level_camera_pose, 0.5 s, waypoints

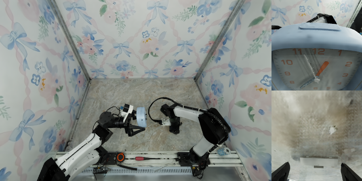R 305 852 320, 34 93 -11, 28 1 96, 76. L 33 569 248, 99 -12 -3, -7 -35 -93, 90. Camera 875, 0 77 63, 100 0 0
R576713330534593489528501596076 L508642312599488497493465407090

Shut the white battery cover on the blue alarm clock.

R576714331533594490528500596076 L508642312599488497493465407049
